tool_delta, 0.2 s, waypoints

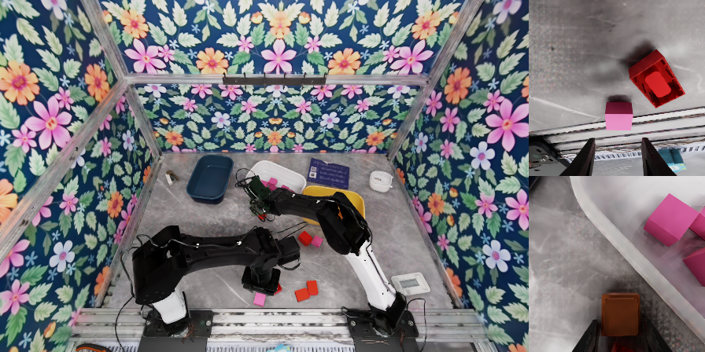R -18 854 577, -16 82 55, 96 -1 29, 40. L -11 809 231, -4 98 -17, 97 0 -24, 45. Camera 875, 0 76 65, 100 0 0

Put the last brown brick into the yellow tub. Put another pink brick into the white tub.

R501497505501501501499 L503500525500500500501
